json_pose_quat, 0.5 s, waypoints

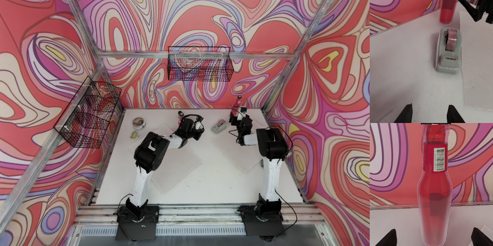R 593 -294 109, 99 -5 -10, -5 -100 -1, 78. L 474 -32 86, 61 -64 -46, -71 -70 4, 36. Camera -130 82 883, 64 -1 -77, -1 -100 1
{"right": {"position": [0.593, -0.294, 0.109], "rotation": [0.014, 0.740, -0.020, 0.672], "gripper": 0.078}, "left": {"position": [0.474, -0.032, 0.086], "rotation": [0.215, 0.792, -0.320, 0.474], "gripper": 0.036}}

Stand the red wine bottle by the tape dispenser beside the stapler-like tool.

{"right": {"position": [0.661, -0.299, 0.107], "rotation": [0.018, 0.734, -0.018, 0.678], "gripper": 0.079}, "left": {"position": [0.421, 0.098, 0.122], "rotation": [0.154, 0.816, -0.245, 0.500]}}
